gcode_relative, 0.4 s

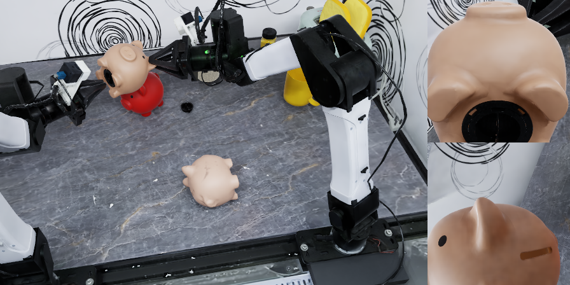R 416 36 213, 27 95 -16, 36 -25 -90, 19. L 379 167 193, 56 -82 -10, -78 -49 -38, 9. Camera -322 25 780, 64 -11 -76, -17 -99 0

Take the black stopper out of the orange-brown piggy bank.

T1 G91 G1 X0.0 Y0.0 Z0.0 A0.0 B0.0 C0.0 S0.0
T2 G91 G1 X-0.2 Y0.0 Z0.3 A0.1 B0.0 C0.1 S7.3
